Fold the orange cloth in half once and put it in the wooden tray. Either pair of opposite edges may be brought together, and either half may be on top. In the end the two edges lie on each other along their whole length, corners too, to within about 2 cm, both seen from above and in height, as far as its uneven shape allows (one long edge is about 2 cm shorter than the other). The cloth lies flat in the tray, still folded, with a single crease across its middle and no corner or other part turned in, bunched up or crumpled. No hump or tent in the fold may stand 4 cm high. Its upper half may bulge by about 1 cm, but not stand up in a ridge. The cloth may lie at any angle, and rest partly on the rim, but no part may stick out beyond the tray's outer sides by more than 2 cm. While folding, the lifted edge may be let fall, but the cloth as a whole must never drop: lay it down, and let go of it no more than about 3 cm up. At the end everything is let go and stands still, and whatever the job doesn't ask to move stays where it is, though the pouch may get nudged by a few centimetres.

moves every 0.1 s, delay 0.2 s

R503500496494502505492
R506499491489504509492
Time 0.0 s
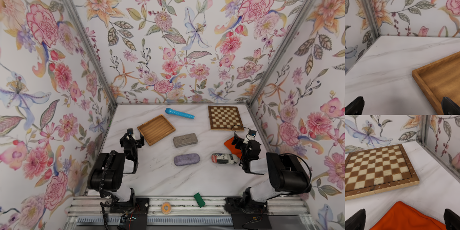C550 R613698379523531592596508473094 L434694381479525594598508520094

R508497488485505513488
R510497488483506516492
R509508484478506518488
R507515481475506519491
R505517478475505519487
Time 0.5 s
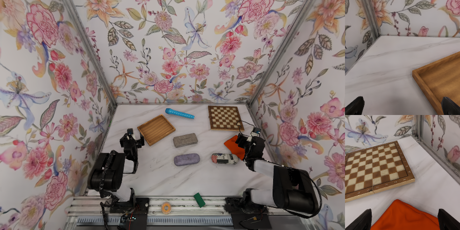C550 R616694377524542588594514468078 L434694381479525594598508520094

R505514477476505519492
R505513476477506519488
R504511477477506519492
R504512477478506519488
R504516476478505520492
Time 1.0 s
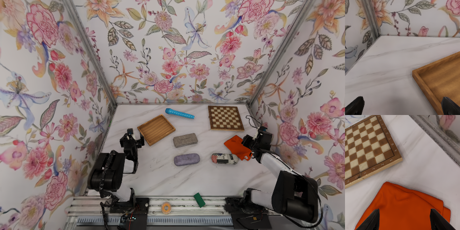C550 R620697371519567571587522455059 L434694381479525594598508520094

R503520474477506520489
R502520474477505520493
R501518477480505519489
R501515479482504517492
R500513481485504514500
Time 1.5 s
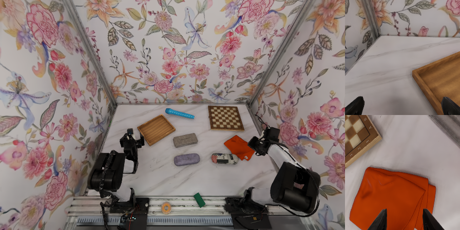C550 R624702364508586551577527442041 L434694381479525594598508520094

R497507486490502510500
R497504489492502509493
R498503490492502508493
R501503492492502508500
R501504491492502508500
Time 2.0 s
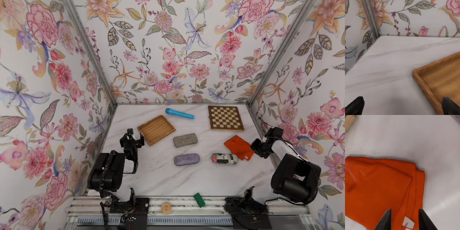C550 R625707359498593537570528434030 L434694381479525594598508520094

R501505490492502508500
R500504491493501507500
R498501493495500505500
R497499496496500504500
R497497497498499503500
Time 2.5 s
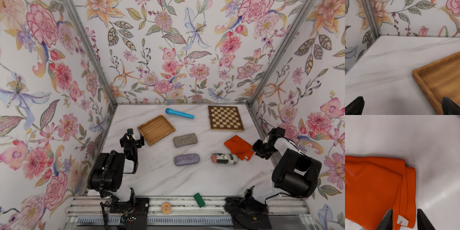C550 R627709356493595530566527430030 L434694381479525594598508520094

R498497498498500503500
R498498498498500503500
R499498498
hold
hold
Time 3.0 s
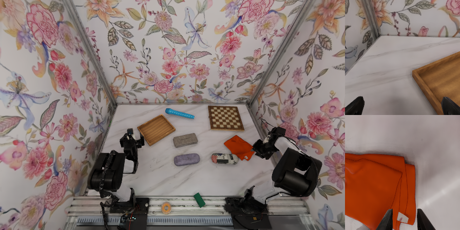C550 R626708356491595529566527430030 L434694381479525594598508520094

hold
hold
hold
hold
R501503501
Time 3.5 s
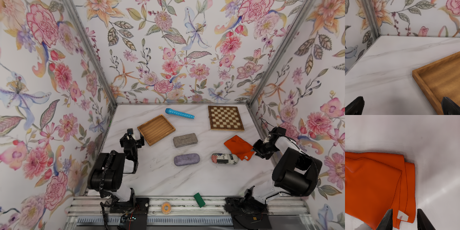C550 R626708356490596528565527429030 L434694381479525594598508520094

R501506501501499499500
R501508500
R500510499
R499512497
R498513496
R498514496
R498514496
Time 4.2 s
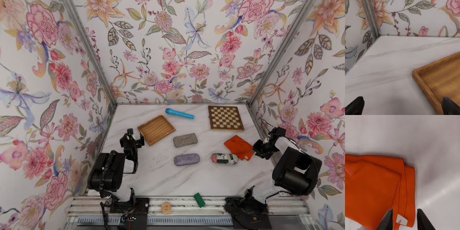C550 R626710356490595528566527430029 L434694381479525594598508520094

R498514496
R498514496
R498514497
R498513497
R498514497
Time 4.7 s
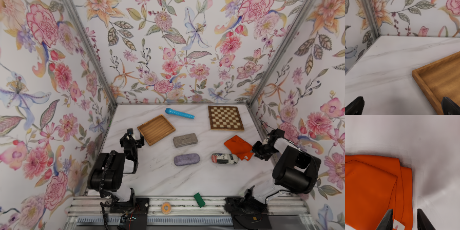C550 R627713356490595528566527430029 L434694381479525594598508520094

R498514497
R498513497
R498513496
R498514496
R498513496
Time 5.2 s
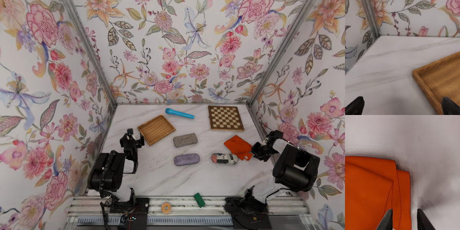C550 R627716356490595528566527430029 L434694381479525594598508520094

R497514496
R500500500500500500500
R500500500
hold
hold
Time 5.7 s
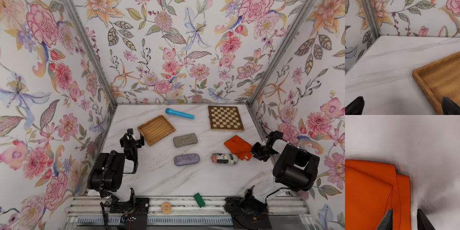C550 R627717357491595530566528431029 L434694381479525594598508520094

R500503499
R500506499
R500506499500500500470
R499505499500500500470
R499505499500500500489
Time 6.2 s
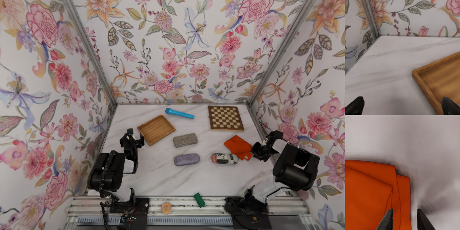C550 R627717357490595529566528431011 L434694381479525594598508520094

R500505497499500499492
R500505497499500499492
R500505497499500499492
R500505497
R500505497
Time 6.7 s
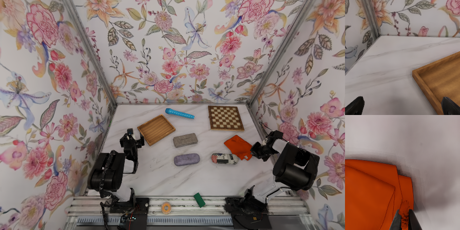C550 R627717357490595530566529431009 L434694381479525594598508520094

R499504497
R499504497
R499503497
R499503497
R499503497
R499503497
R494490501504500506492
R490477506510501512492
R486465510515501517492
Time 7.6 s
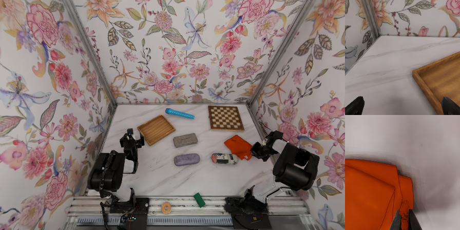C550 R627717357490595531566529431008 L434694381479525594598508520094

R483454515519500520492
R481446520522499521492
R480442523523499522492
R479440524524499522492
R479439523525499523492
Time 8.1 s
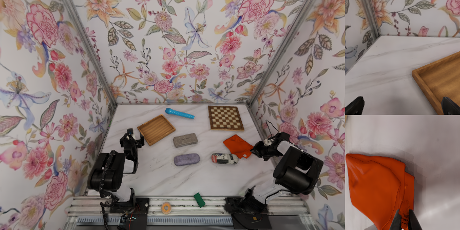C550 R623708360472584546556553437009 L434694381479525594598508520094

R479439522525499523492
R480438522526499522492
R481436523527499522492
R482435523527499521492
R478434520527500522492
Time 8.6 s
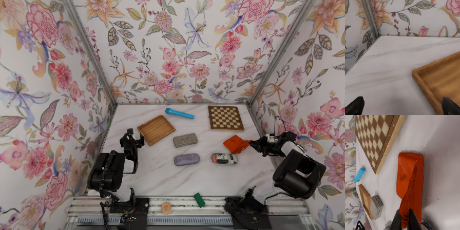C550 R618695366456564563540577450009 L434694381479525594598508520094

R474435517526499522492
R464429513526499521492
R455422513526498520492
R465434509521498514492
R468441508519498511492
